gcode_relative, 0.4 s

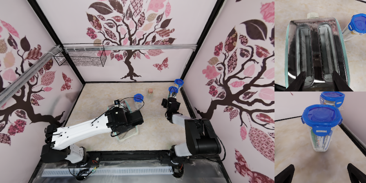R 398 -354 109, 83 -33 -46, -36 -93 1, 92. L 203 42 234, 60 17 -78, 30 -95 2, 49. Camera -58 -58 796, 64 0 -77, -2 -100 -1

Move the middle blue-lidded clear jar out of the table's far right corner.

T1 G91 G1 X0.0 Y-0.1 Z0.3
T2 G91 G1 X-0.5 Y-0.2 Z0.1 A0.1 B-0.2 C-0.2 S47.6
